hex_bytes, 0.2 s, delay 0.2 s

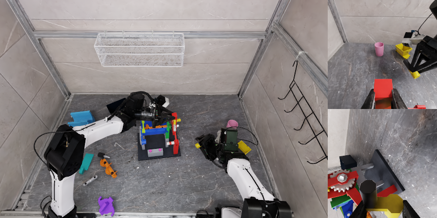R 169 751 424, -45 63 63, 43 77 -47, 45. L 35 654 511, 96 24 11, 11 1 -99, 22. Camera 873, 0 76 65, 100 0 0

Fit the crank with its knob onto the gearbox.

7F974C89894F8A7889FFF800800800800800800FFF
